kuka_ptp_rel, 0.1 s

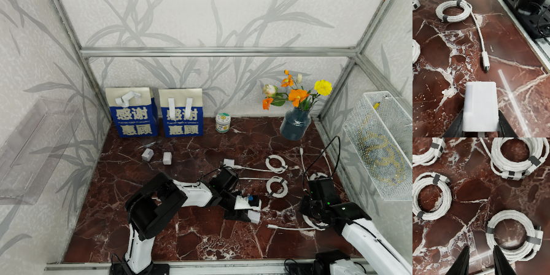R joints 11 50 31 -44 13 30, 211 -302 80, 47 -14 -87, -37 -93 -5, 28. L joints -47 111 57 -1 43 41, 195 -82 35, -23 -76 -60, -97 26 5, 35. Camera -111 84 875, 63 -1 -77, 0 -100 1

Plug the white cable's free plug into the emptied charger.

R: PTP_REL {A1 -2.64, A2 -3.69, A3 -1.43, A4 -0.20, A5 -6.03, A6 -9.22}
L: PTP_REL {A1 0.04, A2 0.03, A3 -0.09, A4 0.13, A5 -0.05, A6 0.02}
L: GRIP(0.0)
